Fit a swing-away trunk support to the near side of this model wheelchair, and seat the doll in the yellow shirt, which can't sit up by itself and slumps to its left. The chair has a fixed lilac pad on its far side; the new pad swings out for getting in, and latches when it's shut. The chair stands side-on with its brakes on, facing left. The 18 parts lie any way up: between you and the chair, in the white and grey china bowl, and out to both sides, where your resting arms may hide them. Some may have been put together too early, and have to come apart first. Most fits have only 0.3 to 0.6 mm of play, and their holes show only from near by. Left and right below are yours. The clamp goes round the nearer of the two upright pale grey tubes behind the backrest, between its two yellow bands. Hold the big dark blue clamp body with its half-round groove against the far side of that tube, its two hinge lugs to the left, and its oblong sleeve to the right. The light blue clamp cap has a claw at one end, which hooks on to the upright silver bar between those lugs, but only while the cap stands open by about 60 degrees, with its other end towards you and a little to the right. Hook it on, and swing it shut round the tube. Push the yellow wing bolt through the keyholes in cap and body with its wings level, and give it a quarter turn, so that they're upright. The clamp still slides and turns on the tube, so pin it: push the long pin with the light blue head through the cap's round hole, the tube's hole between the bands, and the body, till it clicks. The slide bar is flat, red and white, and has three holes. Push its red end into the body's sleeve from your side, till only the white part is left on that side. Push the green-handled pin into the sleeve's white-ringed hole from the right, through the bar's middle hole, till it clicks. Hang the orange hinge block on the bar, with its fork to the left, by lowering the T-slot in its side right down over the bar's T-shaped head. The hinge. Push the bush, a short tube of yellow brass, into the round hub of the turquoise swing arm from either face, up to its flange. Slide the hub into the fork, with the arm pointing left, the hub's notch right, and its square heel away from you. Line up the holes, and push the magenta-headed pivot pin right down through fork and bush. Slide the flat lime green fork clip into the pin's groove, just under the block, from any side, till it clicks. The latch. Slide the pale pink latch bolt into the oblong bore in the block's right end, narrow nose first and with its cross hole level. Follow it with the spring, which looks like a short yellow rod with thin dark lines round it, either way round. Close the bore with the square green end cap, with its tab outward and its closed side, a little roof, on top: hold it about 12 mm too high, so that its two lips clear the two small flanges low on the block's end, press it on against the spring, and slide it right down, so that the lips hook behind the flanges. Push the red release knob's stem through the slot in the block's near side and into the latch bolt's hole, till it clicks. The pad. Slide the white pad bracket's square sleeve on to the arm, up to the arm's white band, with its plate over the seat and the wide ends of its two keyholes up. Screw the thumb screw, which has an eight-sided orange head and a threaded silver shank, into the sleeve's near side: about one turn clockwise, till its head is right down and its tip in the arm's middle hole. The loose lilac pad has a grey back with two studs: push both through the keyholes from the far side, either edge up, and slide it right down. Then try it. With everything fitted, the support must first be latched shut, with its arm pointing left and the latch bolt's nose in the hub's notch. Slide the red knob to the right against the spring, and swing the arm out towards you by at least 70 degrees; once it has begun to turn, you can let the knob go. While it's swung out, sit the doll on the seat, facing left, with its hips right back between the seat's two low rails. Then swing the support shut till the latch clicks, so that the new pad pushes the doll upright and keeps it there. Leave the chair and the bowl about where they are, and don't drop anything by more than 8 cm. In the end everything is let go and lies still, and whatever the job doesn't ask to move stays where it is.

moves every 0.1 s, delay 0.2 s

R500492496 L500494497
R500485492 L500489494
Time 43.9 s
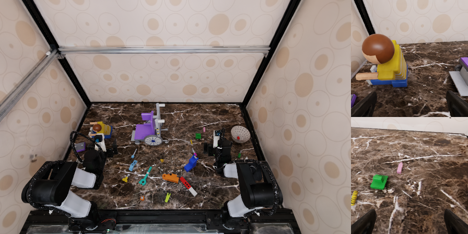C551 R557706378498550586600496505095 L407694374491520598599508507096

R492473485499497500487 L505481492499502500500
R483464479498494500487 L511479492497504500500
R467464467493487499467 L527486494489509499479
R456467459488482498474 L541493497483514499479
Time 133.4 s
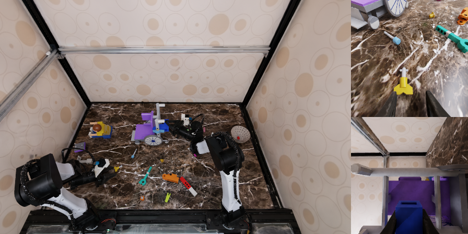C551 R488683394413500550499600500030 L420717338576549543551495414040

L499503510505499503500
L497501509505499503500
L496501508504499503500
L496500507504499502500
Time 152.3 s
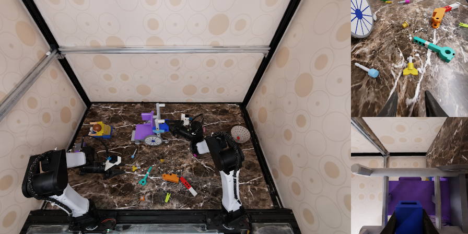C551 R488683394413500550499600500030 L434713340585551517519500402037

hold
hold
hold
hold
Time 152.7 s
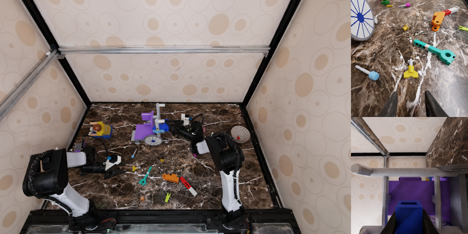C551 R488683394413500550499600500030 L435712340586548517519500402037

L508504503
L515507503
L515507502
L514508502499500500500
L511506504
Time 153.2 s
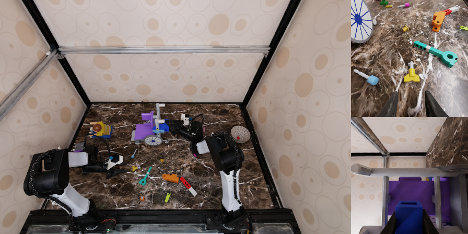C551 R488683394413500550499600500030 L439714341586549515517500401037

L512507503
L510507501
L507507501
L506508501
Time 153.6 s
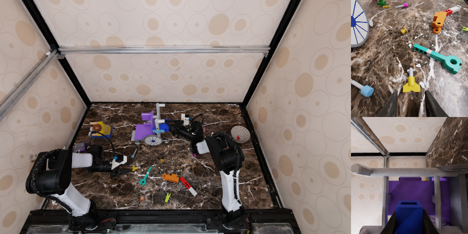C551 R488683394413500550499600500030 L442715342586548515516501401037

L505509500
L505510499
L504509499
L502507499
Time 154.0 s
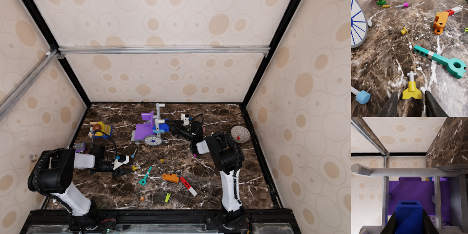C551 R488683394413500550499600500030 L444716342586548515517500401037

L500505499
L499504499
L499504498
L499505497
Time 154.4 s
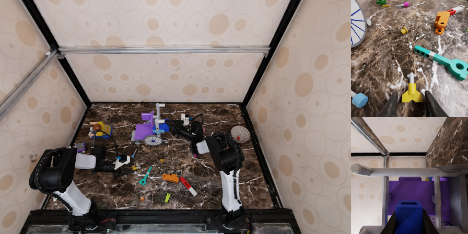C551 R488683394413500550499600500030 L445717343587548515517500402037

L499505497
L499504498
L499503499
L499502500
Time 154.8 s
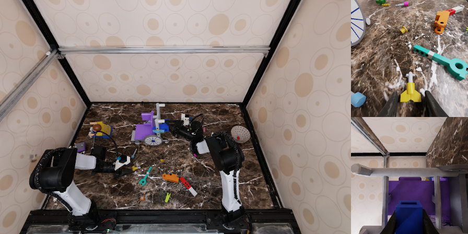C551 R488683394413500550499600500030 L445717342587548515518499402037

hold
hold
L500500500500500501495
L500500500500500501495
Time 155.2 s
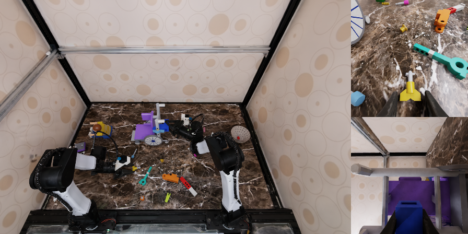C551 R488683394413500550499600500030 L445718342586549515518499402037

L500499500500500500490
L500499500500500500490
L500499500500500500490
L500499500500500500490
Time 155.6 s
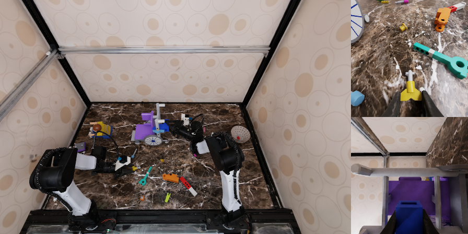C551 R488683394413500550499600500030 L445718342586549515518499402028

L500499500500500500495
L500499501500500500495
L500499501500500500495
L500499501501500500505
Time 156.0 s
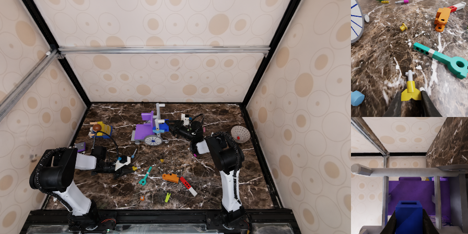C551 R488683394413500550499600500030 L445718342586549515518499402027

L500498501
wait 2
L500486501500500501500
L501473502
L506462507496494513500
L511459511491488524500
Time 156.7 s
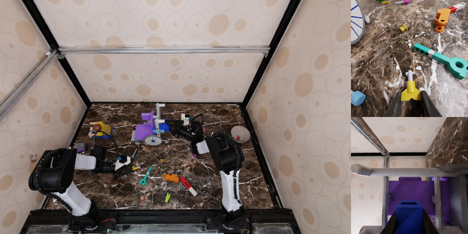C551 R488683394413500550499600500030 L445715342585550516518501402027

L513453512490475529500
L507451514490461530500
L501452517493447523500
L497453523496438516500
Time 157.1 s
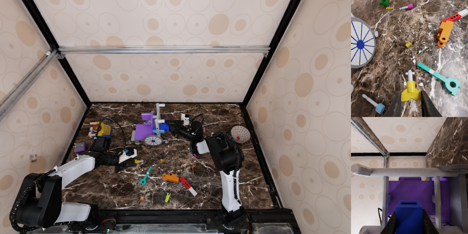C551 R488683394413500550499600500030 L453697345570567524526507404027

L502461533500432506500
L508465541504429499500
L524478546510430492500
L536488548515432488500
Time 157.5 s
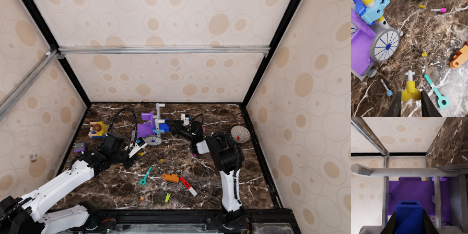C551 R488683394413500550499600500030 L460684347545576547562511422027

L543494542521439483500
L545490537527446479500
L534483537528457479500
L526480540526466480500
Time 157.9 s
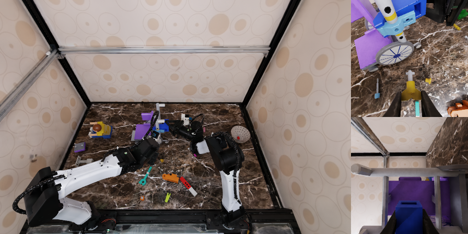C551 R488683394413500550499600500030 L476687355515571568593514465027

L511479540520477485500
L502481538515484490500
L498484528510490494500
L498487521508493496500
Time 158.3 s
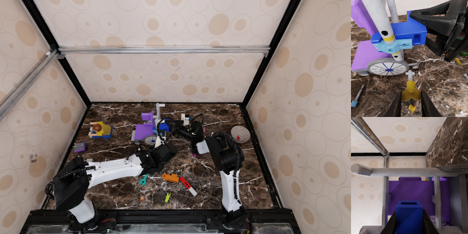C551 R488683394413500550499600500030 L485686362503557582600505493027

L499490514506495497500
L499492511505495498500
L499493511505495499500
L498493511505495499500
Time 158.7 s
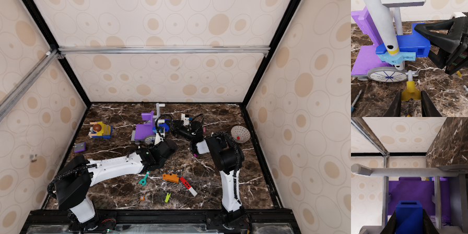C551 R488683394413500550499600500030 L485684366502554584600501497027

L498494509504496499500
L498496506503497500500
L499498503
hold
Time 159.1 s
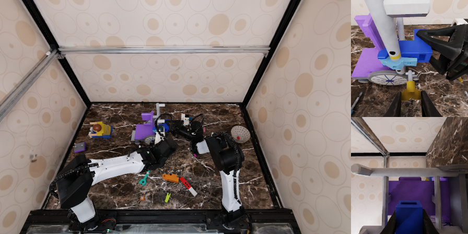C551 R488683394413500550499600500030 L485683368500551586600500500027

hold
hold
hold
L500500501500504501500
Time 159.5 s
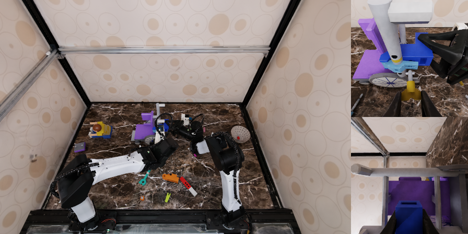C551 R488683394413500550499600500030 L485683369499550587600500501027

L499500503500508501500
L499500504500507501500
L499501502499506501500
L502496499499506500500
L503496498499505499500
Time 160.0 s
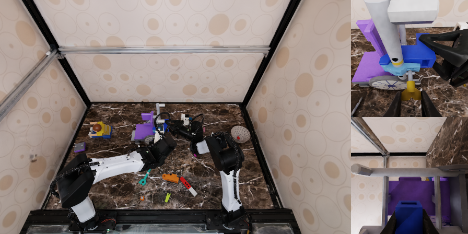C551 R488683394413500550499600500030 L484683370500549587600502499027

L502497498499504499500
L501497498500504499500
L501496498500504499500
L501496498500503499500
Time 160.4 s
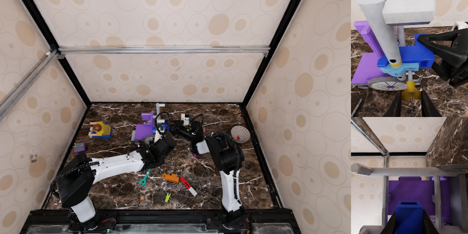C551 R488683394413500549499600500030 L484683371501549587600502498027

L500496498
L500498498
L500501498
L500503499
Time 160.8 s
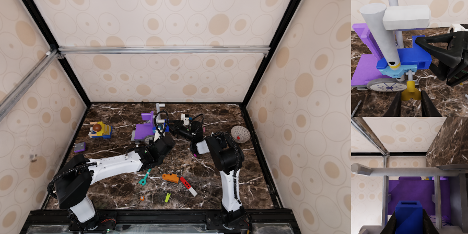C551 R488683394413500549499600500030 L485682371504549587600501495027

L499502499
L499502499
L500502499
hold
hold
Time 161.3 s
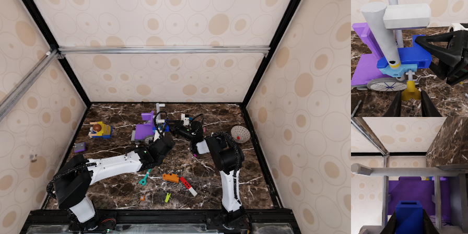C551 R488683394413500549499600500030 L484682370504549587600501495027

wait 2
L501501499501500500500
L502500499502499500500
L501500500
hold
L499499503
L498500504
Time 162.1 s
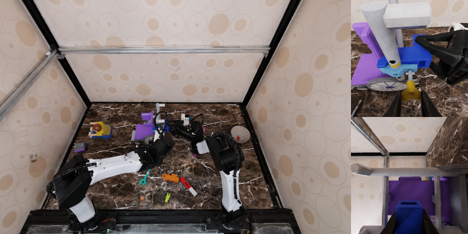C551 R488683394413500550499600500030 L484682370504549587600501495027

L498500504
L498501504
L499501502
L499501502
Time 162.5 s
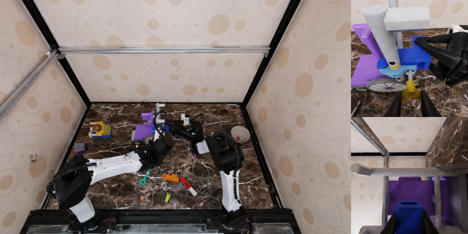C551 R488683394413500550499600500030 L485682371505548588600500495027

L499502502
L499501502
L499501502
L499501502
L499502502
L499502502
L499501502
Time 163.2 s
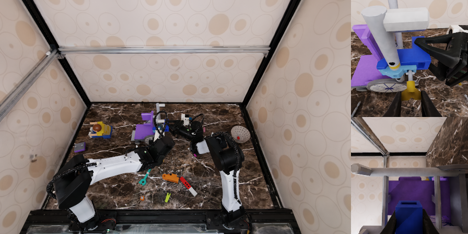C551 R488683394413500549499600500030 L485682371505548588600501495027

hold
hold
hold
L499501502501500500500
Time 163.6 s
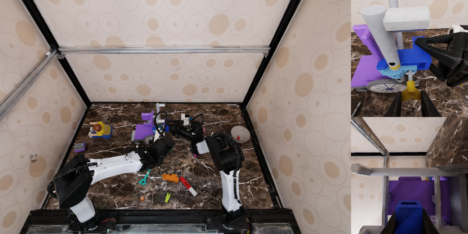C551 R488683394413500549499600500030 L485682371504547588600501495027

L499501504503500500500
L500501505
L501501506
L501500507
L501500507
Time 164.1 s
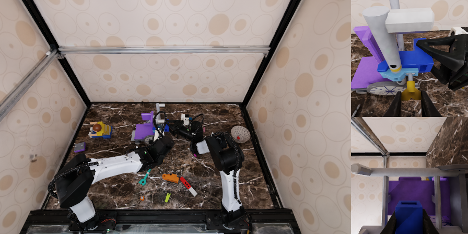C551 R488683394413500550499600500030 L484682373504545589600501496027

L501499507
L501499507
L500498508
L500497508500499499500
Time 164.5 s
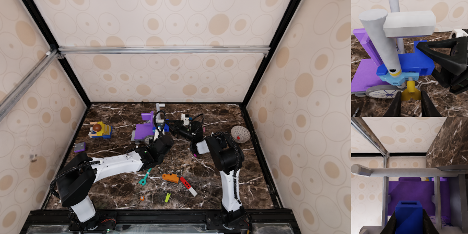C551 R488683394413500550499600500030 L484682374503544590600501496027

L499496507
L499496506
L499496505
L499496505
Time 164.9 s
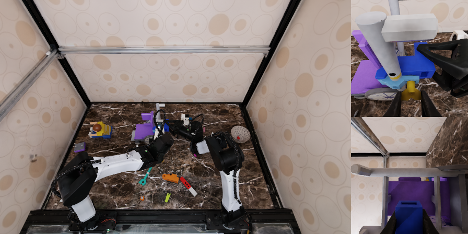C551 R488683394413500550500600500030 L484682375503544590600501496027

L500498503
L501500500498501500500
hold
hold
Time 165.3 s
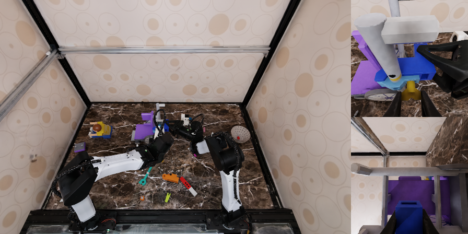C551 R488683394413500549500600500030 L484682375503544590600501496027

hold
hold
hold
hold
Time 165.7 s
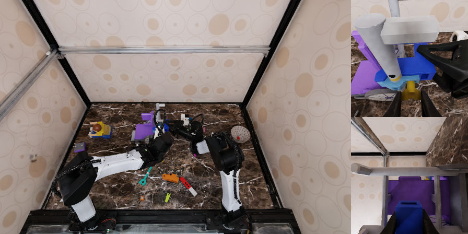C551 R488683394413500549500600500030 L484682376503545589600502496027

hold
hold
L499499501501499493500
L497497503501498486500
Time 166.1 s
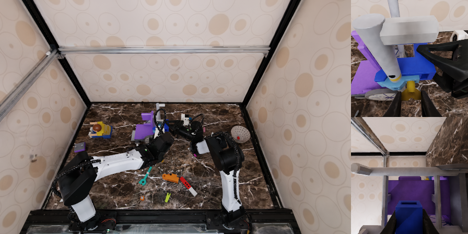C551 R488683394413500549500600500030 L484682376503545589600502496027

L497498503501498487500
L497498503501499485500
L497498503502499485500
L497498503502499484500
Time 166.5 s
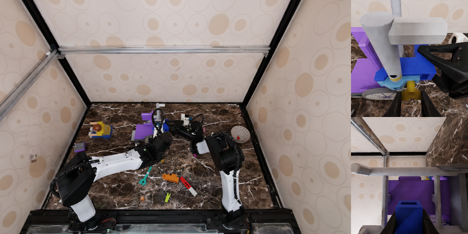C551 R488683394413500549500600500030 L484682376506546589600494496027

L498498503502499484500
L498498503502498483500
L497498503502498483500
L497498503503499483500
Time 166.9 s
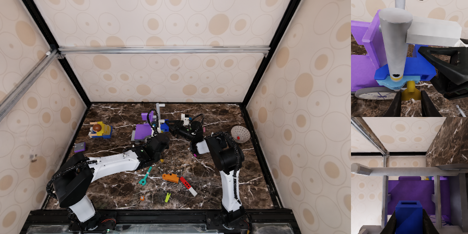C551 R488683394413500549500600500030 L484682376511545589598483496027

L497498503503499483500
L497497503502499483500
L498497503502499483500
L497497503502499483500
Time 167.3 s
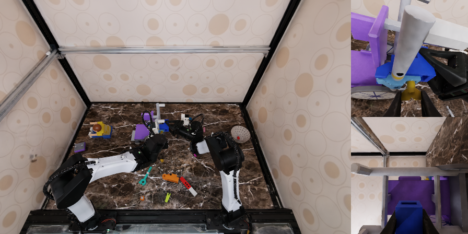C551 R488683394413500549500600500030 L484682376517542589595469496027

L498498503502499483500
L498497503502499483500
L497497503502499484500
L497497503502499483500
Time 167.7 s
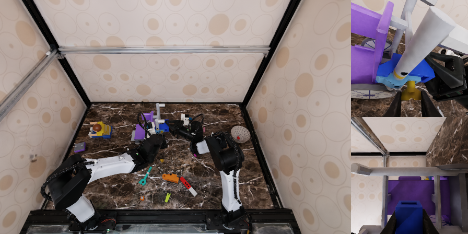C551 R488683394413500549500600500030 L484682376523539589590456496027

L498497503502499483500
L498497503502499483500
L497497503502499483500
L497497503502499483500
